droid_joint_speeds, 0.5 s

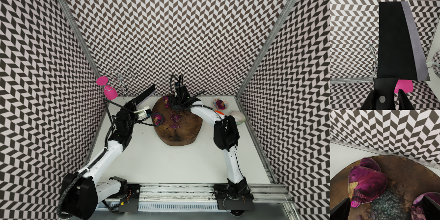R joints 30 128 112 -20 11 8, 558 -11 178, 77 23 -60, 29 -96 0, 94. L joints -16 65 42 20 -16 89, 396 249 303, 100 3 -8, -8 -2 -100, 31. Camera -112 46 882, 62 2 -78, 1 -100 -2

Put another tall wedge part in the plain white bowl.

[0.07, 0.08, 0.11, -0.04, 0.07, 0.06, 0.00, 0.00, 0.00, 0.00, 0.00, 0.00, 0.00, 1.00]
